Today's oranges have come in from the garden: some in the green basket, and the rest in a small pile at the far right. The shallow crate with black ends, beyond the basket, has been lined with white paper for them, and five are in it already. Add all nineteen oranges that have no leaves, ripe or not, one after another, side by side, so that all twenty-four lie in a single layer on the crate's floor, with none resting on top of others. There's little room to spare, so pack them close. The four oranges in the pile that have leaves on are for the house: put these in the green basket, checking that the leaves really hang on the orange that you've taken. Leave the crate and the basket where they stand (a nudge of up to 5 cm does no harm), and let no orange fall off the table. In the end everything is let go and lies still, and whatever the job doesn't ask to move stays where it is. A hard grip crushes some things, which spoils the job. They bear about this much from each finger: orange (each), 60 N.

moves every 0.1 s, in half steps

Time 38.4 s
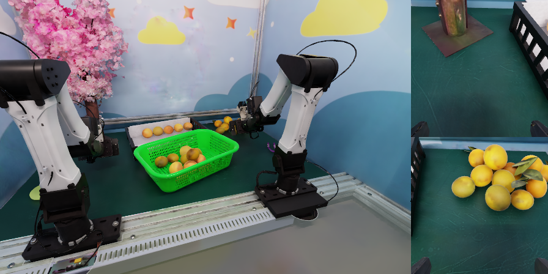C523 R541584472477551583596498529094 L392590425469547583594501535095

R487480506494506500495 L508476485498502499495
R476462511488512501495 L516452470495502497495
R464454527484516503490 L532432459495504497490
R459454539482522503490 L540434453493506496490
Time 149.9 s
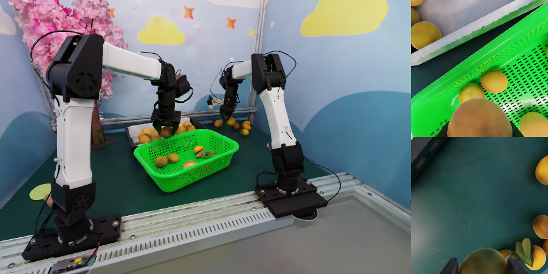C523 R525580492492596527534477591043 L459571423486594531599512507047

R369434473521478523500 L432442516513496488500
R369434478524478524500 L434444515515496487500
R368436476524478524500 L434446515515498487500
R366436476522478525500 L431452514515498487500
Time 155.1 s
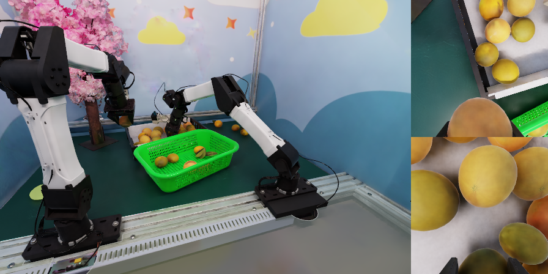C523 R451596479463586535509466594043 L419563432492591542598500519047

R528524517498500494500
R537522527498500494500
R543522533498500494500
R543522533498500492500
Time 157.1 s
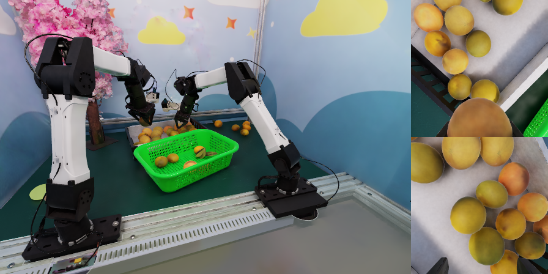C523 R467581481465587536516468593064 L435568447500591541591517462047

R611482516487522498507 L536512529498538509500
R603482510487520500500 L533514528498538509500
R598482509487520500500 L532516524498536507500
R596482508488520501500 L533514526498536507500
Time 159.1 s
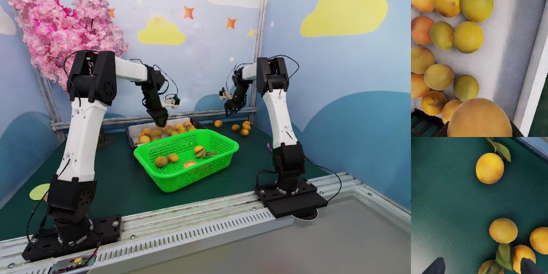C523 R537578510480590539570485570068 L448573459506591540559529425047

R546526493485508500500 L514514506496510499500
R547522497485508500500 L514514506496510499500
R535522490487506500500 L514514504496508499500
R536522489487506500500 L515512502495508497500
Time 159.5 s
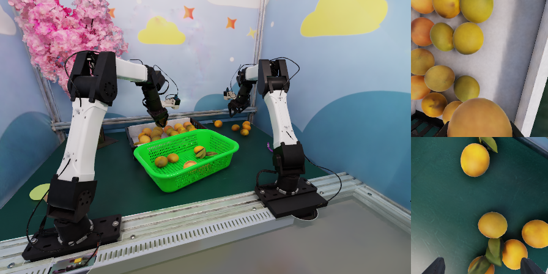C523 R542578512481590539572486568068 L448574459506591540558529424047

R530522487487504500500 L515512502495508497500
R528522488487502500500 L515512502495508497500
R526522488487502500500 L513512502496506499500
R525522486487502500500 L508508500
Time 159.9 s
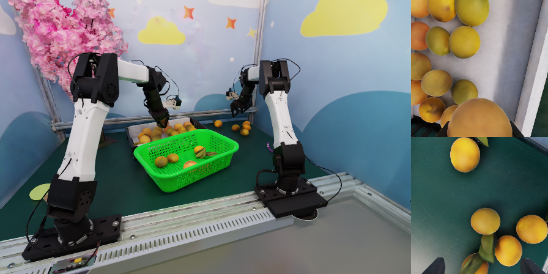C523 R546579513482590539574487566068 L450575460508592539556528422047

R523522485487502500500 L504504499
R523520485488500501500
R523520487488500501500
R518520484489500499500
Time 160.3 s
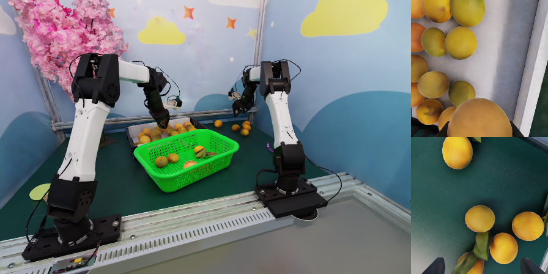C523 R548579514482591538576488564068 L450575459509592538556527422047

R511520482489498499500
R505518480489498499500
R505520480489498499500
R505520480489498499500
R505518480489498499500
R503518480489498499500
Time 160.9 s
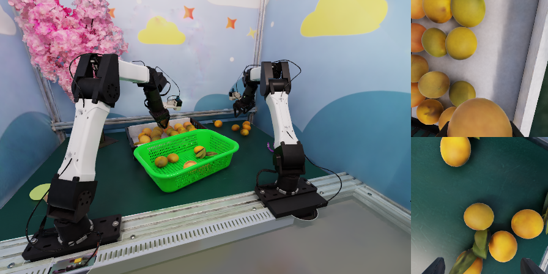C523 R549580513482591537576489564068 L450575459509592538556527422047

R504516484491498498500
R503514489494498500500
R502510493
R503506497
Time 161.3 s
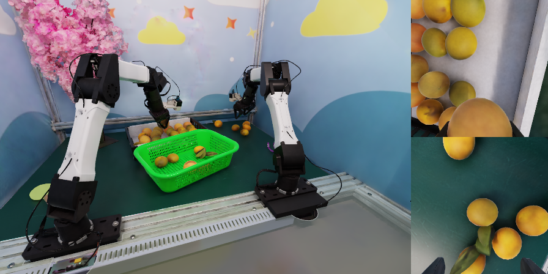C523 R549581512482592534575491565068 L450575459509592538556527422047

R501504498
hold
hold
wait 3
R494526514 L504518522
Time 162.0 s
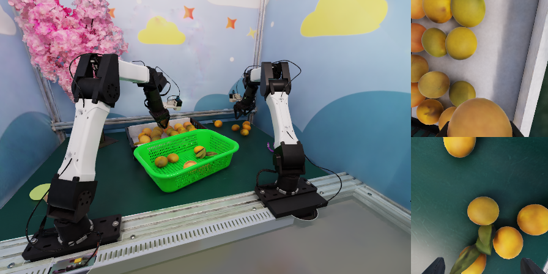C523 R550582512482592533575491566068 L450575460509592538556527422047

R489550526 L508538541
R485568534 L509564552498500501500
R482566539 L508582548
R482554545508500500500 L506582534
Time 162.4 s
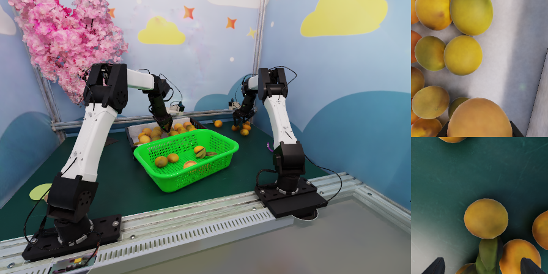C523 R549595514482594529575494566068 L452585466508593536556526421047

R479544550513502500500 L506572527498500501500
R477534550513502500500 L504560520
R482540539508502500500 L502560514
R489534526 L500556508
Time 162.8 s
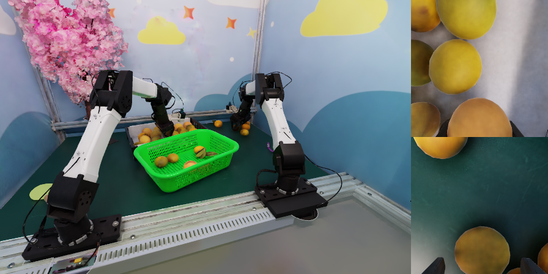C523 R546601520480592534574491567068 L452594469508593536556526421047

R495524518 L501558502
R496520509 L500552500
R497518505 L499544498
R499516502497504497495 L484528501
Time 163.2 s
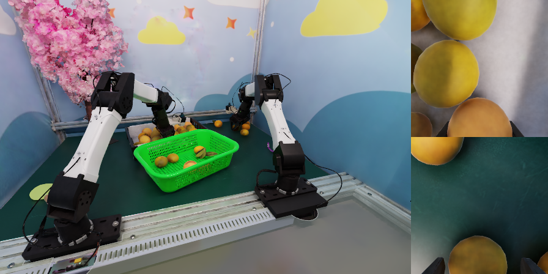C523 R546602521480591535574490567067 L453598470509592537556526421047

R498514501497504497495 L468518505
R498512501497504497490 L454514507
R499512498497504497490 L447514511
R499508498497504497490 L460512507
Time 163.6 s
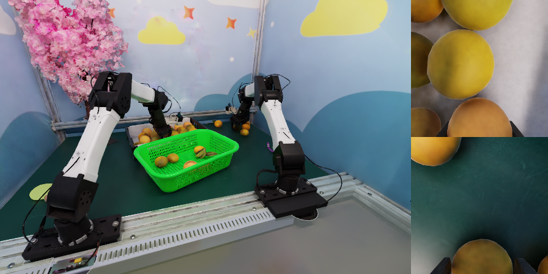C523 R546603522481592535574490566055 L448598472510592538556526421047

R499506496498504499490 L468518503
R500486494498502499490 L485524492495500504518
R501470489498500499490 L499528488495498504518
R501440483498500499490 L499526488495498504513
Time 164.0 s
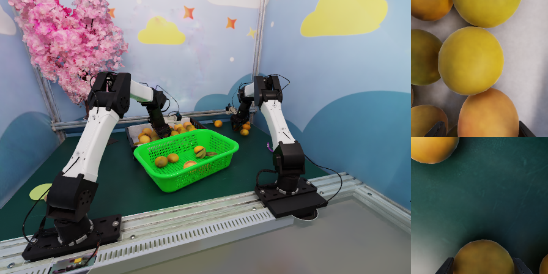C523 R546603521482592534575491565049 L447597472510592539555527421064

R501412481500500500490 L500524485495498504500
R500408485502500501495 L496524487495498504500
R475410478506500500495 L495510483495498504500
R451414468511502501495 L496494478495498504500
